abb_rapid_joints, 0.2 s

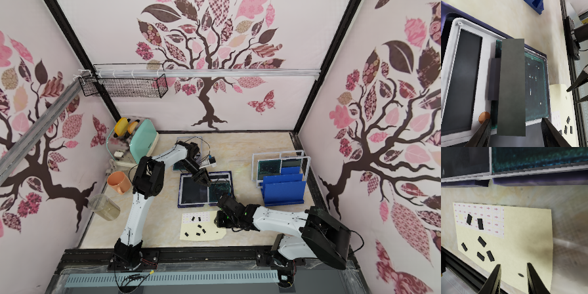R joints 56 74 29 -13 -9 57, 138 -48 42, 16 51 -84, 9 -86 -51, 27. L joints -24 141 112 -73 51 54, 336 2 50, -44 -65 -62, -79 -5 61, 54. Camera -127 -62 892, 64 0 -77, -2 -100 -1
T_ROB_R: MoveAbsJ [56.2,74.2,28.8,-12.8,-8.9,57.0], vmax, fine, tool0;
T_ROB_R: g_MoveTo 27.4;
T_ROB_L: MoveAbsJ [-24.2,140.5,111.7,-72.6,51.0,53.7], vmax, fine, tool0;
T_ROB_L: g_MoveTo 53.7;

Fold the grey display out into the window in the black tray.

T_ROB_R: g_MoveTo 27.6;
T_ROB_L: MoveAbsJ [-27.4,130.2,99.3,-49.8,43.3,48.5], vmax, fine, tool0;
T_ROB_L: g_MoveTo 54.5;
